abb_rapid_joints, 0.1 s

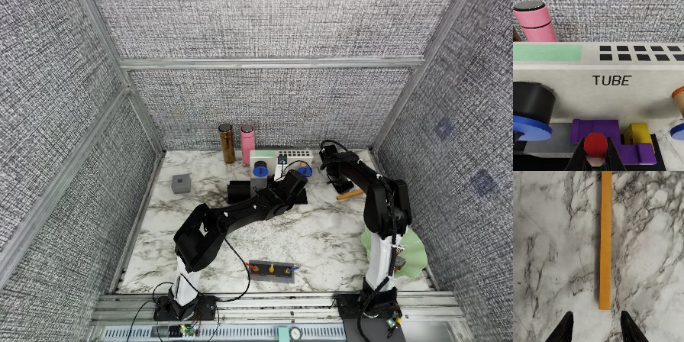R joints 10 121 96 -59 29 80, 437 -315 84, 19 -47 -86, -95 -31 -4, 41. L joints -51 113 85 -8 -44 -27, 422 -27 189, 91 -1 -42, -1 -100 0, 16. Camera -118 64 887, 63 0 -78, -1 -100 -1
T_ROB_R: MoveAbsJ [9.6,120.8,96.4,-59.0,29.1,80.5], vmax, fine, tool0;
T_ROB_R: g_MoveTo 41.0;
T_ROB_L: MoveAbsJ [-50.5,113.0,84.9,-8.3,-43.9,-27.4], vmax, fine, tool0;
T_ROB_L: g_MoveTo 16.4;

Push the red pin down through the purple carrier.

T_ROB_R: MoveAbsJ [9.1,121.1,95.6,-60.1,29.4,81.0], vmax, fine, tool0;
T_ROB_R: g_MoveTo 42.2;
T_ROB_L: MoveAbsJ [-51.1,117.1,82.1,5.2,-46.9,-22.7], vmax, fine, tool0;
T_ROB_L: g_MoveTo 0.0;
